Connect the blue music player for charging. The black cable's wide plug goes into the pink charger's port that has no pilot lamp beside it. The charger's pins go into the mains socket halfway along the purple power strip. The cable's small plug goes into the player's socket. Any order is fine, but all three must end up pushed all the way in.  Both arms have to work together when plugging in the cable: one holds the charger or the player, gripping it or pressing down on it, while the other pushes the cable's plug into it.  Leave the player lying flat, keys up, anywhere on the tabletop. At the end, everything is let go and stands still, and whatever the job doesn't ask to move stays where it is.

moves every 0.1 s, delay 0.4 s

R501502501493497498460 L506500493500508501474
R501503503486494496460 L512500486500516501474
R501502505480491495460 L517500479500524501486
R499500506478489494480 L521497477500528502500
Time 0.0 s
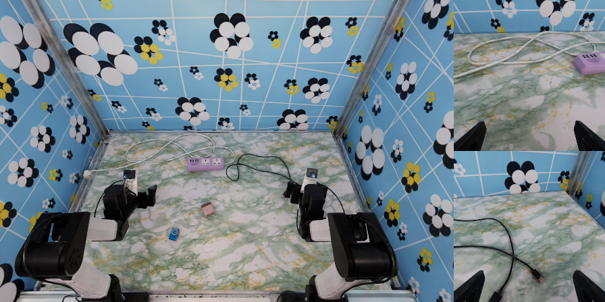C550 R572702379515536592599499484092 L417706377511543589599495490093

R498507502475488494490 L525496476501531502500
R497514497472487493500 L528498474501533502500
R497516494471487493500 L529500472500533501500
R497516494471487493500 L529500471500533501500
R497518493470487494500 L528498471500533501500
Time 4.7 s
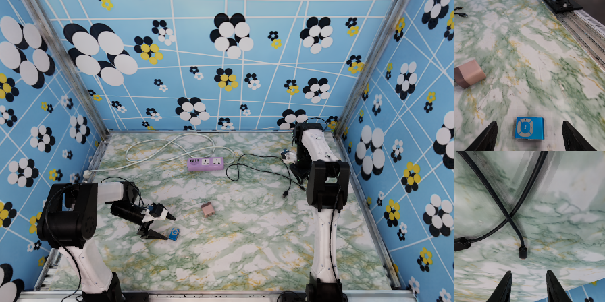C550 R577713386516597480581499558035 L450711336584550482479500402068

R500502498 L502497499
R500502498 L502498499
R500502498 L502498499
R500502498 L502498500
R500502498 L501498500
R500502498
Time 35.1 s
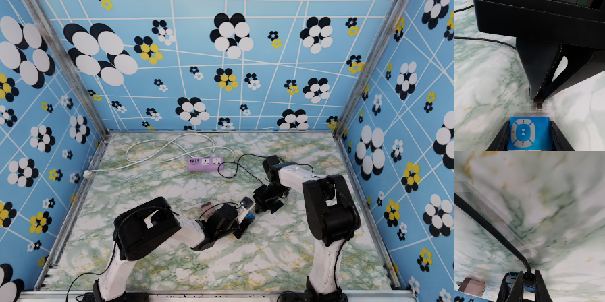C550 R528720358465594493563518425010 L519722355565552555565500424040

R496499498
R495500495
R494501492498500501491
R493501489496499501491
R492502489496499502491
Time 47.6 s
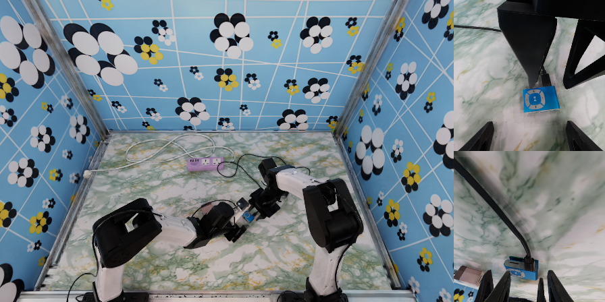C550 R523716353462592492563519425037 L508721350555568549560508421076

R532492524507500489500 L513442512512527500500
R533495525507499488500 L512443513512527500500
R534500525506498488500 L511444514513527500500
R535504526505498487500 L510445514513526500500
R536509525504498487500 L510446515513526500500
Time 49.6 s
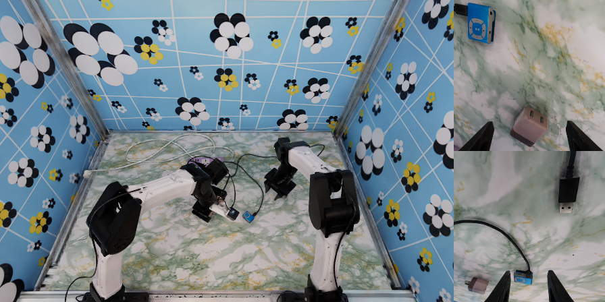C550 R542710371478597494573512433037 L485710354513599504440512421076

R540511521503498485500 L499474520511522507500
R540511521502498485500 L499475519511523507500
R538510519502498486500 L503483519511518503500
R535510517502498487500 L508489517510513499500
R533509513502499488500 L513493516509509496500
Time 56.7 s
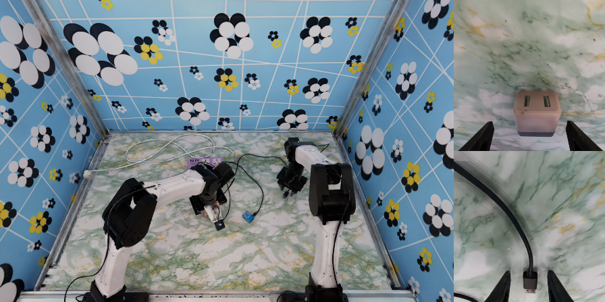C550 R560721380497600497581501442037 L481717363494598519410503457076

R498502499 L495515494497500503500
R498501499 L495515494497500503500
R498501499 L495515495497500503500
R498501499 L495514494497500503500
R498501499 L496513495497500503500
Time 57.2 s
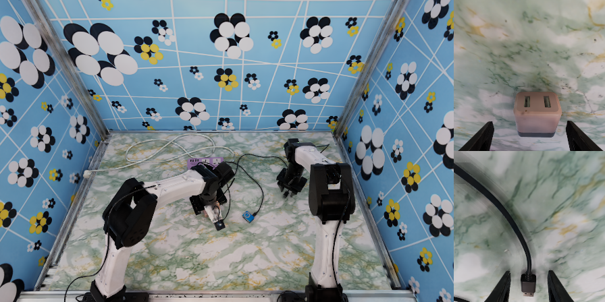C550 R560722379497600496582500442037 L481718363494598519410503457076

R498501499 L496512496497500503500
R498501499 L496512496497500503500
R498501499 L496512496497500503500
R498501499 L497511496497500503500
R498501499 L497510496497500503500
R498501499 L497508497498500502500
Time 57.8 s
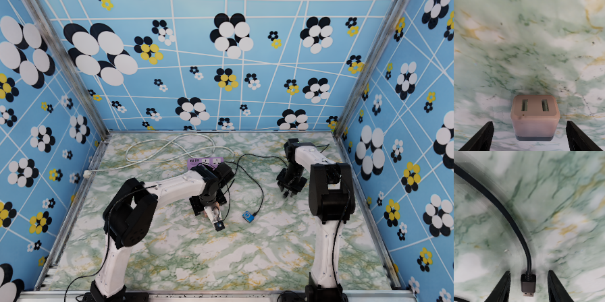C550 R560722379497600496582500442037 L481718362494598518410502457076

R498501499 L498505498
R498501499 L498504498
R498501499 L498504498
R498501499 L497504497
R498501499 L496505496499498501500
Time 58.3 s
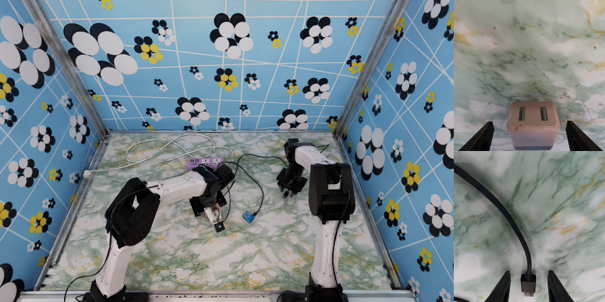C550 R560722379497600496582500442037 L480720362492598517410500457076

R498501499 L496505496
L497504497
L498503498
L499502499
L499502499
L499502499
L499502499
L499502499
L499502499
L499502499
L499502499
L499502499
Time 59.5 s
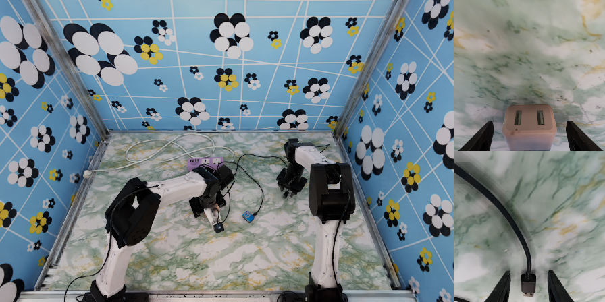C550 R560722379497600496582500442037 L480721361492598516410500456076

L499502499
L499502499
L499502499
hold
hold
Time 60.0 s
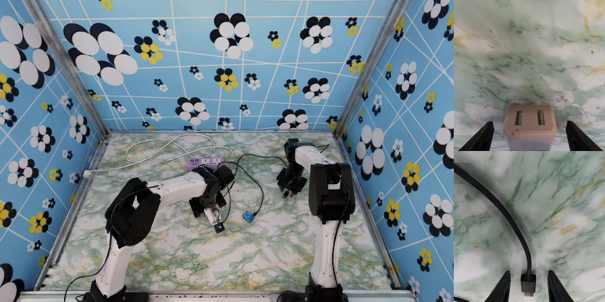C550 R560722379497600496582500442037 L480721361492598516410500456076

hold
hold
R499501499500500500463 L500500501500501500460
R499501499500500500463 L499500500500501500460
R501501499500500499484 L500500500500501500460
R502501498499501499487 L499500500500500501460
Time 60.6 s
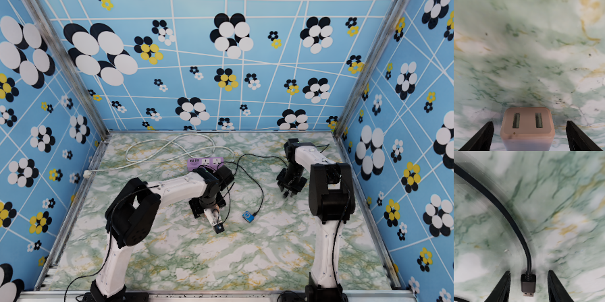C550 R560722379497600496582500442037 L480721361491598516410499456076

R502501498499501499487 L499500500500500501460
R502501498499501499487 L499500500500500500460
R502501498
R502501498
R502501498
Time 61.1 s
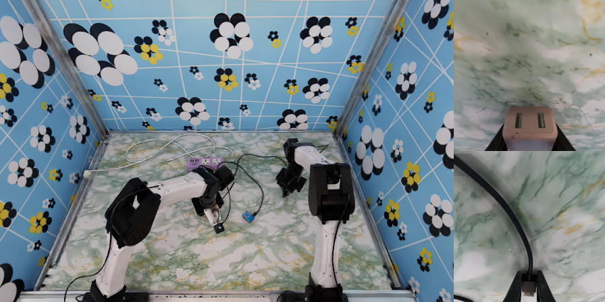C550 R559722379496600496582501443014 L480721361491598516410499456041

R502501498
R502501498
R502501498
R502501498
R502501498
R502495499 L499486506501495495490
R501490499 L499472511502490490490
R501490499 L501472509502490490490
R501484500500500500490 L501465513504487486490
R501479503 L503460515506485482490
R501474506 L504462517507483479490
R501470506503501500490 L505466520508481478490
R501474506503501500490 L507472521508480477490
R501478504503500500490 L508475521508480476490
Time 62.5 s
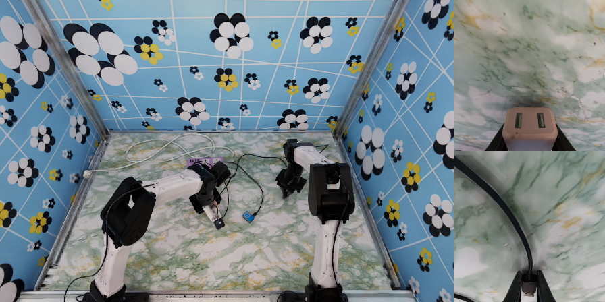C550 R559722378496600493582499443014 L478717363498599516416507446041

R501481504503500500490 L509475522508480476490
R501482505504501500490 L510471525509480475490
R501482506505501500490 L512468527511480474490
R501482507505501500490 L512468527511480474490
R501482507505501500490 L512467528511480474490
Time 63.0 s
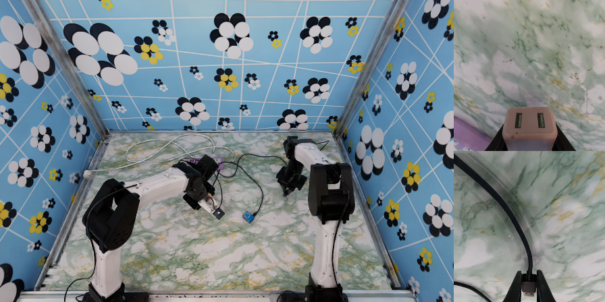C550 R558719378496600492582499443014 L476713366512597522435524428041

R501482507505501500490 L512466529512480474490
R501482507505501500490 L511465530512480474490
R501482507505501500490 L511464530512480473490
R501482506505501500490 L511462531513480473490
R501484506504500500490 L510461531513480473490
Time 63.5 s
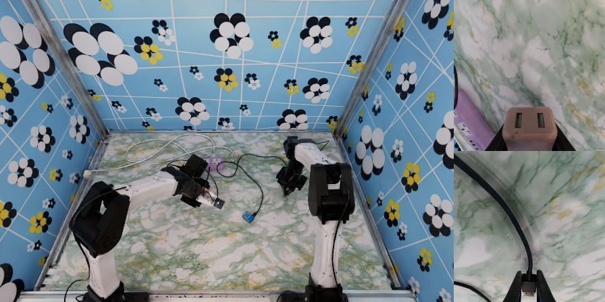C550 R559719378496600492582499443014 L475712372526591532461540417041

R501489504 L510460531514480473490
R501495502 L510458532514479473490
R501498500 L509457533515479473490
R501498500 L508455534515479473490
R501498500 L506454535516478473490
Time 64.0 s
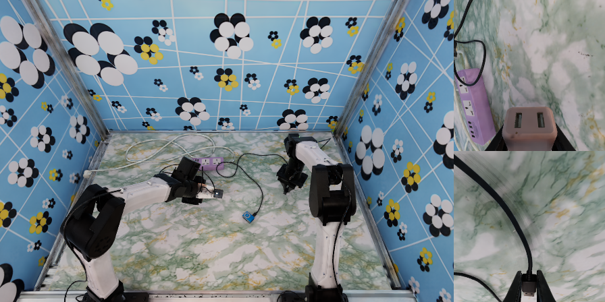C550 R558715380496600496582501443014 L475710376535582545492551414041

R501498500 L504453536516477473490
R501498500 L503452536516477474490
R501498500 L502452535516477474490
R501498500 L502454534516477474490
R501498500 L501457532516477474490
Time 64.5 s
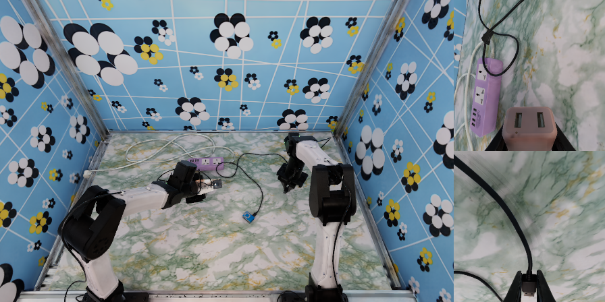C550 R558715379496600495582501443014 L476709381539571559524554419041

R501498500 L502460531515477475490
R501498500 L501463531514477475490
L502466528514477475490
L501466527514477475490
L500464527514477475490
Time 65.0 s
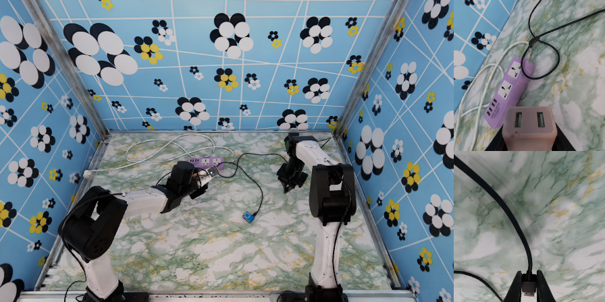C550 R558715379496600496582501443014 L474702389536555575556551435041

L499463527514477475490
L498462528514477475490
L499459529515477474490
L500456532517477473490
L500456533517477473490
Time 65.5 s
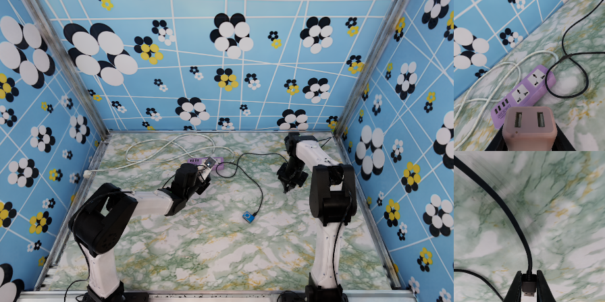C550 R558714379496600496582501443014 L474701394526544586580540455041

L499459536518477473490
L498461538518478473490
L497464538518479474490
L496465534517481476490
L495465529516483479490
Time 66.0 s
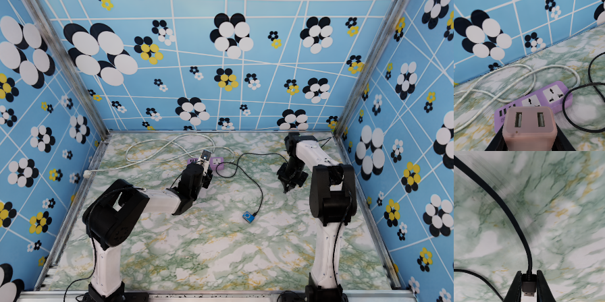C550 R558714379496600496582501443014 L474699401511534594595524480041

L496471521514488484490
L497476515512492488490
L498481510510494491490
L499480509509496492490
L500479509509496493490
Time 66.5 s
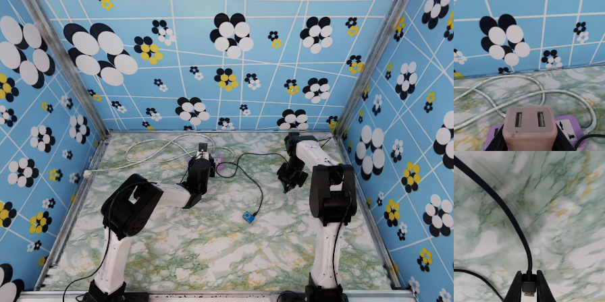C550 R558714379496600496582501443014 L473698411498523597600506500041

L500480509509497493490
L501483508509497494490
L500484508509497494490
L500482508509497494490
L500479508509497494490
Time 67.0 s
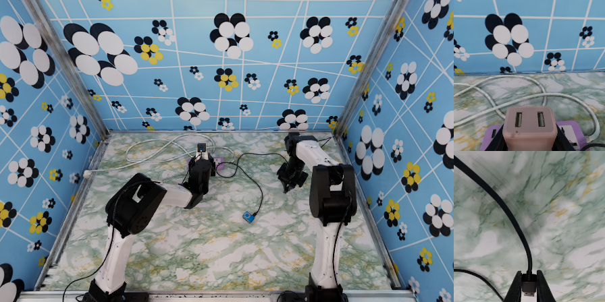C550 R558714379496600496582501443014 L473700411497522597600503503041

L500477508508497495490
L500477508508497495490
L499478508508497495490
L499478508508497495490
L500478507508497495490
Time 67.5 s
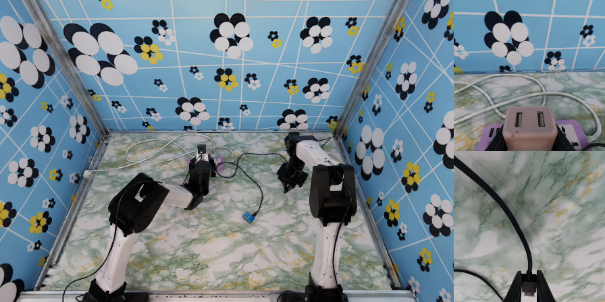C550 R558714379496600496582501443014 L473701412497522598600503503041

L500478507508497495490
L500478507508497495490
L499478508508497495490
L500478508508497495490
L500479507507498495490
L501481507507498496490
L501482506506498496490
L501482506506498496490
L501482506506498496490
L501483506506498496490
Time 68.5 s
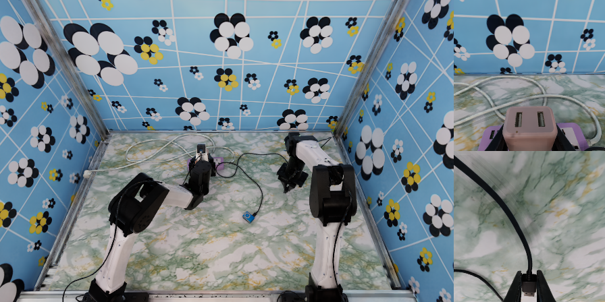C550 R558714379496600496582501443014 L473700412496520598600502504041

L501483506506498496490
L501483507506498496490
L501483507506498496490
L501483507506499496490
L501483506506499496490
L502482506506499496490
L502483506506499496490
L502483506505499496490
L501491505504499497490
L501496504503499498490
L501501503502499499490
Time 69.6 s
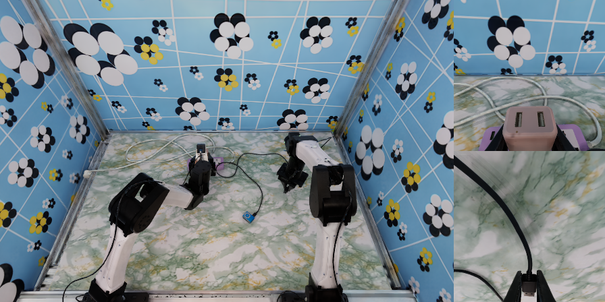C550 R558714379496600496582501443014 L473700412496519598600501504041

L500501503501499499490
L501500504502499498490
L501499505503498498490
L502499505503498497490
L502498506504498497490
L502494507505498496490
L502491507506498496490
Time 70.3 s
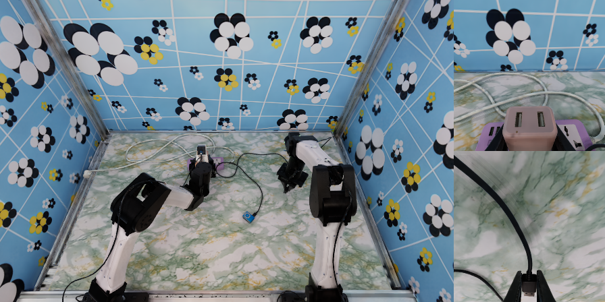C550 R558714379496600496582501443014 L472705412495522597600503504041

L502491506505498496490
L501491506505499497490
L501491505504499498490
L502491505504499498490
L502491505504499498490
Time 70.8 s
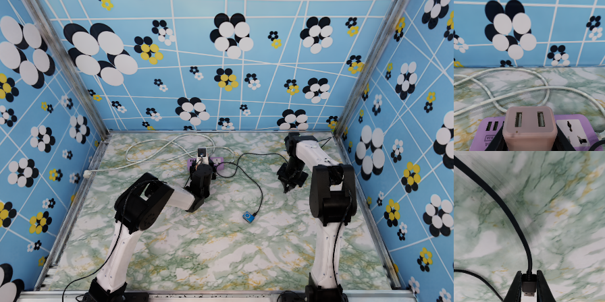C550 R558714379496600496582501443014 L472707412495521598600502505041

L501491505504499498490
L501491505503499498490
L501491505503499498490
L502491505503499498490
L502491505503499498490
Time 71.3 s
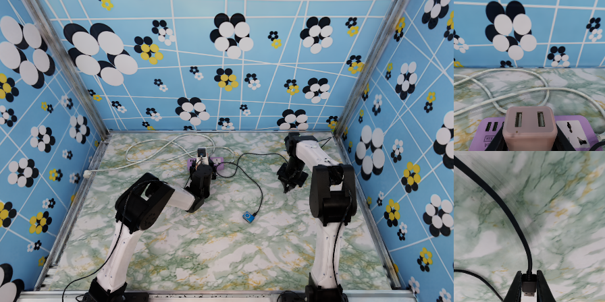C550 R558714379496600496582501443014 L472707412495521598600502505041

L501491505503499498490
L501491505503499498490
L501491505503499498490
L502491505503499498490
L502491505503499498490
L501491504503499498490
L501492504503499498490
L501492504503499498490
L501492504503499498490
L501491504503499498490
L501491504503499498490
L501492503503499498490
L500492503503499499490
L500493503503499499490
L500492503503499499490
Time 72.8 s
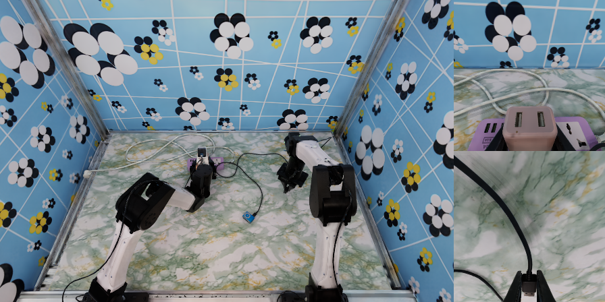C550 R558714379496600496582501443014 L473707413495520598600501505041

L502492503503499498490
L503491503503500498490
L503491503503500498490
L503492502503500498490
L503492502503500498490
L503492502503500498490
L503492502503500498490
L503492502503500498490
L503493502503500499490
L502495501
L501497501
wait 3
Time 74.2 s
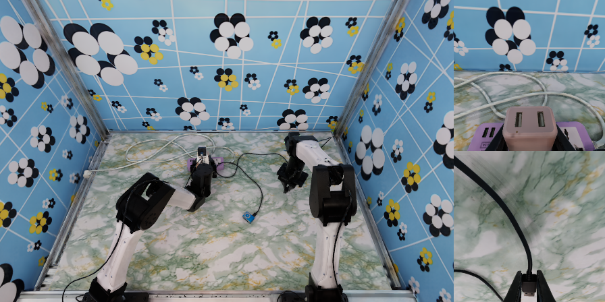C550 R558714379496600496582501443014 L474705413495518598600499505041

L500501499
L500502498
L500502499
L500502499
L499502499
L499502499
L499502499
L499502499
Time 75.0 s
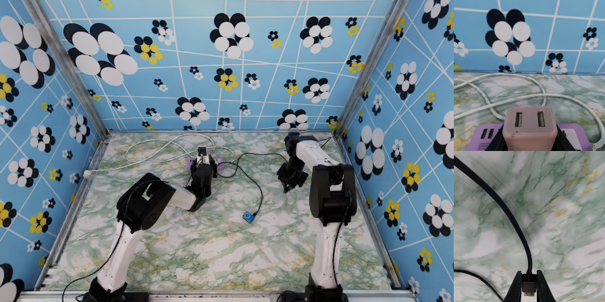C550 R558714379496600496582501443014 L474705413495517598600499505041

L499502499
L499502499
L499502499
L499502499
L499502499
L499502499
L499502499
L499502499
L499502499
L499502499
L500502499
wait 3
L500500500
L499501500
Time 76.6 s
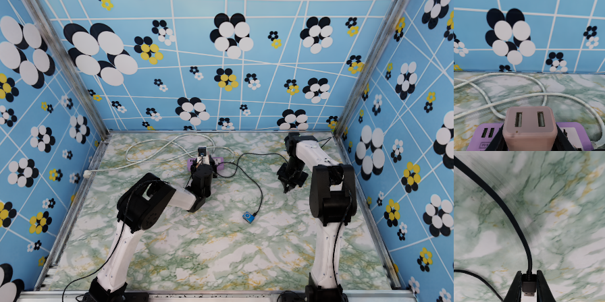C550 R558714379496600496582501443014 L473705413495518598600500506041

L499502500
L499504500
L499507500499500501490
L499509500
L499510500
L499509500499500501490
L499512499
L499515499497500502490
L498523497494501504490
L497532496491501506490
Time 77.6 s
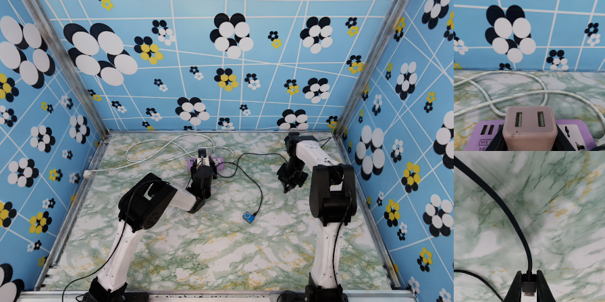C550 R558714379496600496582501443014 L473707413494517598600500506041

L496538494488501507490
L496544492486501509490
L495548490484502510490
L494545489484502510490
L493549488483502511490
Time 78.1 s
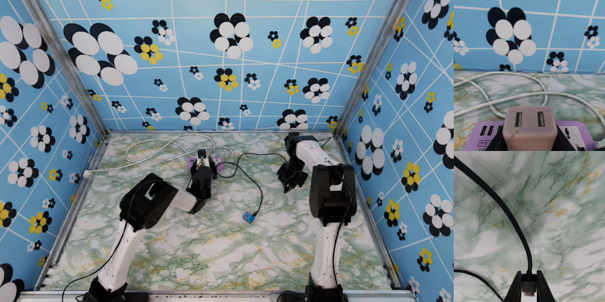C550 R558714379496600496582501443014 L473708413494516599600499506041

L492553486481502512490
L491555485481502512490
L491555485481502512490
L491557484480502513490
L490560483479502514490
L489562482478502514490
L488565481477502515490
L488566481477502515490
L488566481477502515490
L488566481477502515490
L488566481477502515490
L488566481477502515490
L489566481477502515490
L489566481477502515490
L488566481477502515490
L488565481477502515490
L487565480476502516490
L486565479475503517490
L486565479475503517490
L487561480477502517490
L488561479477503517490
L488561479477503517490
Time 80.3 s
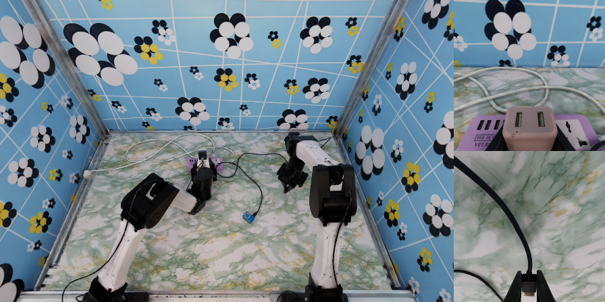C550 R558714379496600496582501443014 L473711412494520598600501505041

L487561480477502517490
L487561480477502517490
L487561480477502517490
L487561480477502517490
R491493504506495503490 L489551483480502514490
R482486508511490506490 L490541486484502512490
R474480512516485509490 L492532490488501509490
R468473518520482511490 L494523493491501507490
R466474521522481512490 L496513496494501505490
R466478521522480512490 L498505499497500503490
